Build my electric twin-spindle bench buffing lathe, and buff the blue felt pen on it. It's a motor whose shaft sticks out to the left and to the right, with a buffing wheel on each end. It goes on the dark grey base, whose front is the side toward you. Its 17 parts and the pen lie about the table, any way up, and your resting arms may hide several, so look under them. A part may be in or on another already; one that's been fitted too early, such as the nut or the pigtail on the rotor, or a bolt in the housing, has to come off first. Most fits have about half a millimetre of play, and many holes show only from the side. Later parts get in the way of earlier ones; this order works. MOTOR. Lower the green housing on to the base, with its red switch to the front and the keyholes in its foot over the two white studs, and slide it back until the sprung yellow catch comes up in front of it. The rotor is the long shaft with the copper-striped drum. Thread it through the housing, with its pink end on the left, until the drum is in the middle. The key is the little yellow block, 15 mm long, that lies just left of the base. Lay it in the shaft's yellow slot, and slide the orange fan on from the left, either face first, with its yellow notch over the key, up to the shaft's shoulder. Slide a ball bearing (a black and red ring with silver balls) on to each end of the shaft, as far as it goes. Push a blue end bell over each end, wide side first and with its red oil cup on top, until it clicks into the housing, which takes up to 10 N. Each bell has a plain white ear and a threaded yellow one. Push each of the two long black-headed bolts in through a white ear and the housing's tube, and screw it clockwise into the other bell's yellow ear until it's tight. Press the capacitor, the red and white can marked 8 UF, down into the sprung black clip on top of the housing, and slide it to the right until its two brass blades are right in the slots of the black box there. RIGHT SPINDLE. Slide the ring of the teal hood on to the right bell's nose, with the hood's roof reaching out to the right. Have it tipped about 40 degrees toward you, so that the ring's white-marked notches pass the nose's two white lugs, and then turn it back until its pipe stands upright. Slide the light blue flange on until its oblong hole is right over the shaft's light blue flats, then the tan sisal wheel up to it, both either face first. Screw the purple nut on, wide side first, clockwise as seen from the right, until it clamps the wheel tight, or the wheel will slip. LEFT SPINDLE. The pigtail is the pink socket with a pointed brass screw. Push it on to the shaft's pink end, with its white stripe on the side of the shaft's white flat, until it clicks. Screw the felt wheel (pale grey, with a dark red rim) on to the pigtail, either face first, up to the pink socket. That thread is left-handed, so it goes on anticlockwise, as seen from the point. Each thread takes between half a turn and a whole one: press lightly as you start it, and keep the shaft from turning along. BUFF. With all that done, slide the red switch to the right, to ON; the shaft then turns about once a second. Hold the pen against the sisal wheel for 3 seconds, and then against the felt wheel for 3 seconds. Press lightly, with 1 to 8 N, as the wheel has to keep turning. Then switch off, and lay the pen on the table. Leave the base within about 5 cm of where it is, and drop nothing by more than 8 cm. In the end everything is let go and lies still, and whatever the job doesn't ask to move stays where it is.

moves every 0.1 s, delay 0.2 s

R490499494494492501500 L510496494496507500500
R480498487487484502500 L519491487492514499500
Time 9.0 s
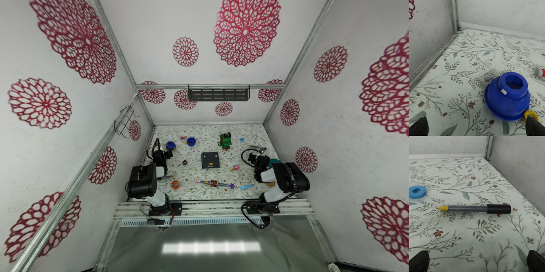C550 R603705373534533588594490467093 L412700379473536589595497531093

R468469482490475502500 L531467479494523500500
R460448479493468503500 L538446475497529501500
R454445473494462502500 L546444467498536502500
R448454467492457502500 L552451462498541502500
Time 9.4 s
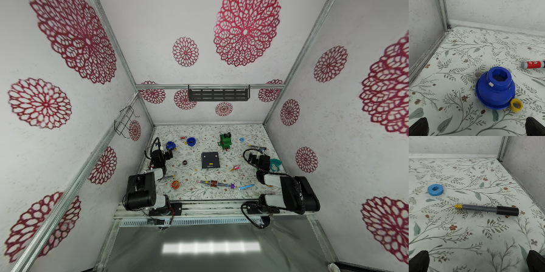C550 R597693369518534592598491484093 L418691374486539591599497516093

R445481459488454501500 L556472454495544503500
R443496455486452501500 L560487448494546503500
R443500454487451501500 L560494446494547503500
R442494454491451502500 L559493445496547503500
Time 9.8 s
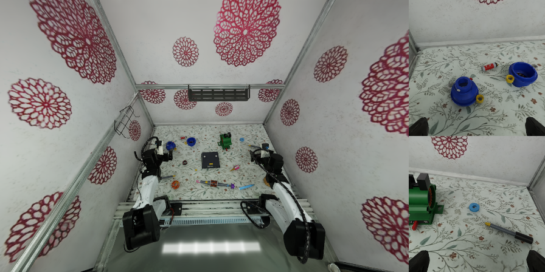C550 R585677360483535592597491522093 L431676362518537591598501480093

R445487456494453503500 L557488448498545502500
R448483457496456504500 L556485449499543501500
R457484464496464505500 L547486457499536499500
R464487470495471505500 L538487464498529498500
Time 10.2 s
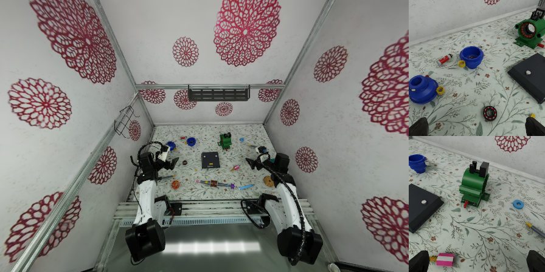C550 R572673349447541575580494560093 L446674349551542575582502443093

R476493478496480505500 L527490474499520498500
R484494484497487504500 L518491482500513497500
R488495488499492503500 L511493489500508497500
R491493491500494503500 L509492493501506497500
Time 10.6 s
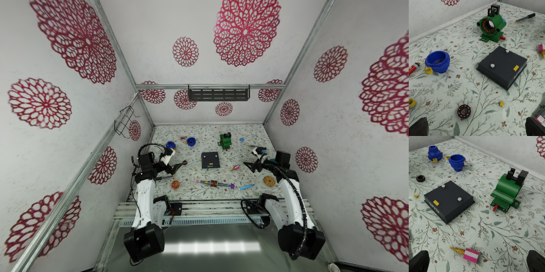C550 R565672344433543561567498575093 L453673342564544563569502428093

R492492493501495503500 L507491494501505497500
R493493494500495503500 L507490495501505497500
R494493495500496502500 L506491496501504498500
R496495497 L504494498501503498500
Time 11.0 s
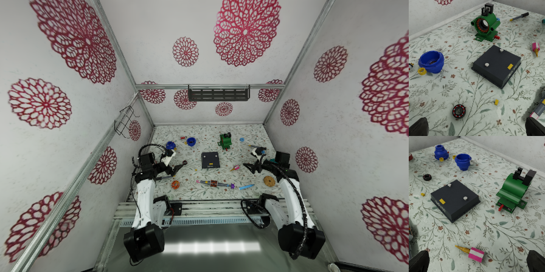C550 R564671343431542559564499576093 L454672340566543561567501426093

R497498498 L502498499
hold
hold
hold
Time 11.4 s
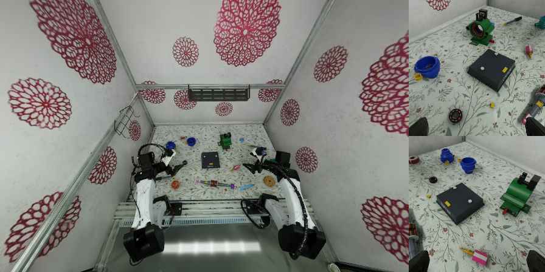C550 R563670342429541557562500578093 L455670340569541559565500424093

hold
R504506517495510497500 L509503512502501499500
R508511533489520494500 L518505523504502497500
R502514551485525490500 L525513526504505497500
R500513564484528488500 L524521525502503498500
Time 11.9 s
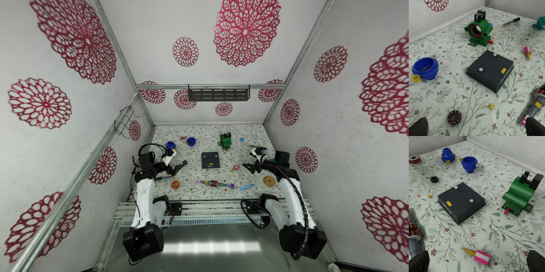C550 R561672343430545556564503577093 L459670341573539556561501421093

R496512574483529486500 L512516520
R496512578483531485500 L502508515504497501500
R495511578483532483500 L495501511505495501500
R495510575483532483500 L494503508503495502500
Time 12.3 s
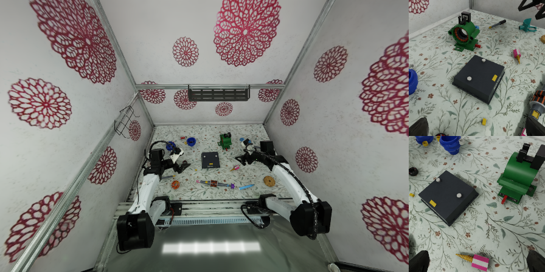C550 R554679361446568550576513564093 L467675345578538550554498416093

R496513571480531482500 L495505506501495502500
R497518566478530481500 L495507505500495502500
R498518559479527482500 L495506504500496501500
R498518551480524483500 L497504502
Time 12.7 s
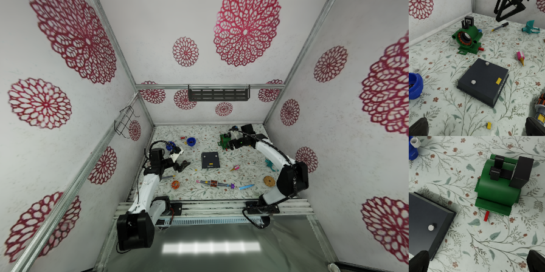C550 R545681387469583545590510543093 L466675347577537552556500417093

R501513539485520486500 L498501502
R502510531489516488500
R509510511491511490500
R513509499493508492500
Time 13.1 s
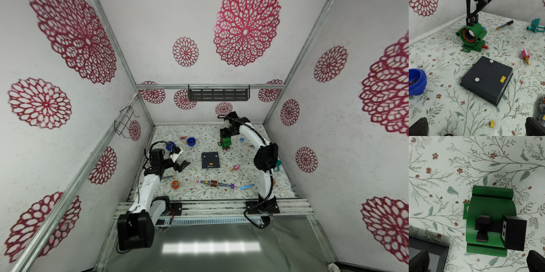C550 R538684407483591538596507527093 L465676348575537554558500419093

R516509491494506492500
R513506495497504493500
R511503500500504495500
R510504502500503495500
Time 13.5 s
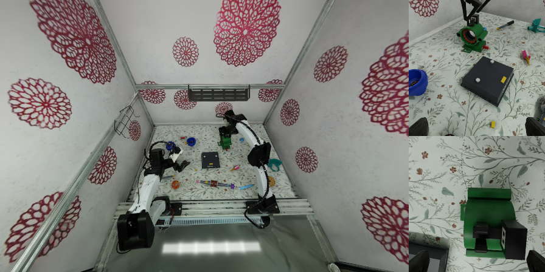C550 R539685406488594533597505523093 L465676348575537554558500419093

R508504502500503496500
R506503502500502497500
R504503502
R501502502
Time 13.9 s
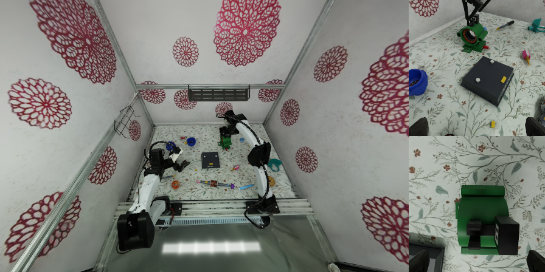C550 R541685406492594533598501521093 L465676348575537554558500419093

R500501501
hold
hold
hold
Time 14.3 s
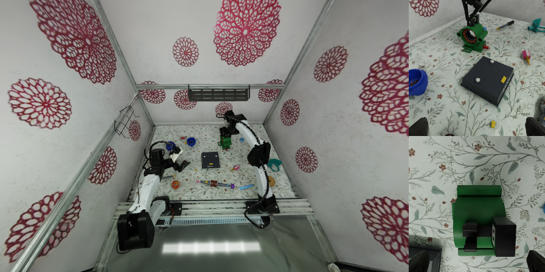C550 R542686406493594533598500520093 L465676348575537554558500419093

hold
R501508506
R503517511502500501500
R502525512
R500531512501500501500
R500521512
R499514513503500501500
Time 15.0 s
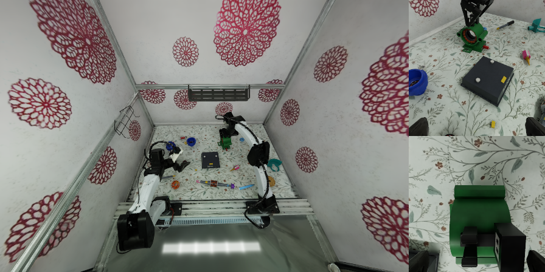C550 R542693407494595531598500520093 L465676348575537554558500419093

R500510509
R501508506
R501505505
R502503504
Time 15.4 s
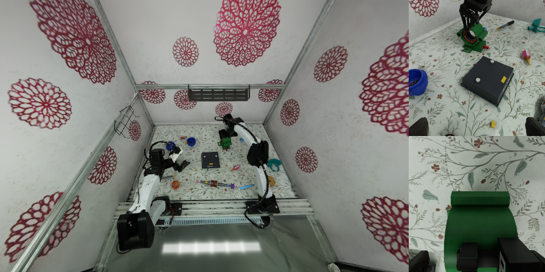C550 R541696409493594532598500520093 L465676348575537554558500419093

R502503504
R502503504
R502503503
R502503501
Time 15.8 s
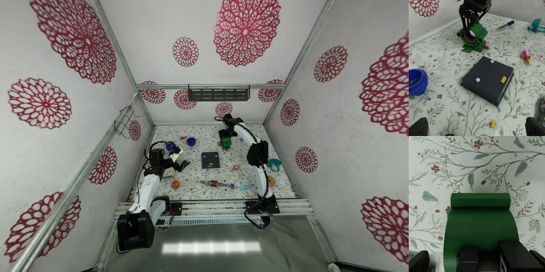C550 R541696410493594534598500520093 L465676348575537554558500419093

R501503500
R500502499
hold
hold
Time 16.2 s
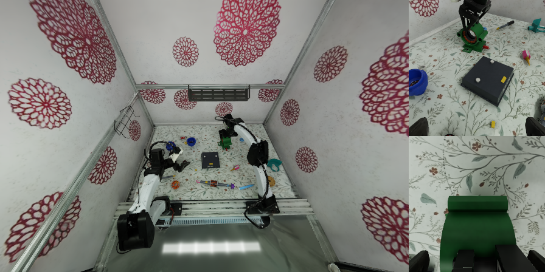C550 R542696410493594534598500520093 L465676348575537554558500419093

hold
R500501499500500500460
R500501499500500500460
R500500499500500501460
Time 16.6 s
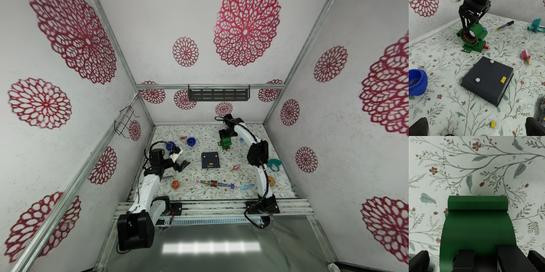C550 R542697410493594534598500520074 L465676348575537554558500419093

R499500500500500501460
R499500500500500500460
R500500500500500500460
hold
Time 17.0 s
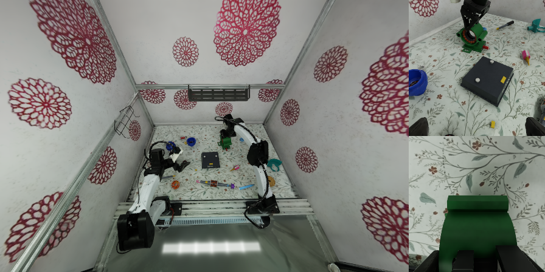C550 R542697410493594534598500520070 L465676348575537554558500419093

R500500500
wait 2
R501488498499501500490
R501476495498502500490
R495467493500503500490
R490458489502504501490
R481456476504507502490
R472456467505508502490
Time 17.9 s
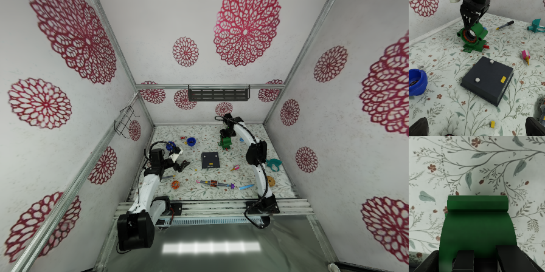C550 R542695409495595530598500518070 L465676348575537554558500419093

R459455449505509501490
R451443439507509502490
R447438433508509504490
R449436433510509504490
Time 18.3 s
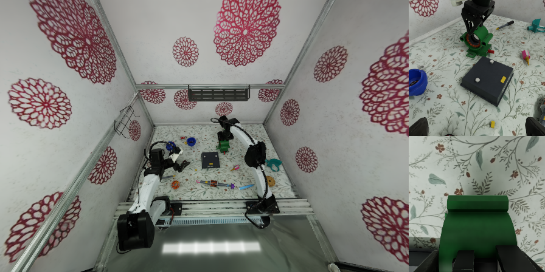C550 R531695396500597525599497513070 L465676348575537554558500419093

R446440438508508510490
R436445435505504514490
R433456438502499518490
R431462443500498523490
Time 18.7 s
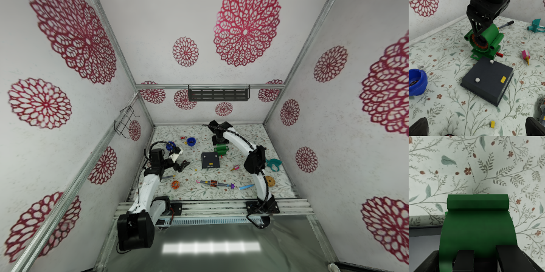C550 R526686384517592536598480504070 L465676348575537554558500419093

R438475453499497525490
R442486461498496526490
R443486466498495527490
R442485469497493527490
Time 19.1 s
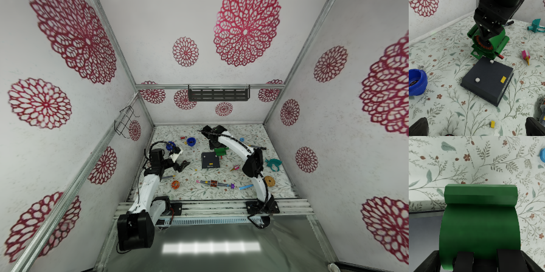C550 R523684376523590538597475500070 L465676348575537554558500419093

R442485472496493526490
R442484473496493526490
R442484473496493526490
R442484473496493526490
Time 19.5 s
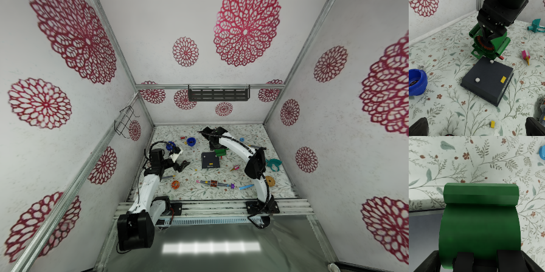C550 R523684375523589539597475500070 L465676348575537554558500419093

R442484474496493526490
R442484474496493526490
R442484474496493526490
R442484474496493526490
R443484474496493526490
R442484474496493526490
R443484474496493526490
R500500500500500500490
hold
R497499498
R495496496
R495494495
R495494495
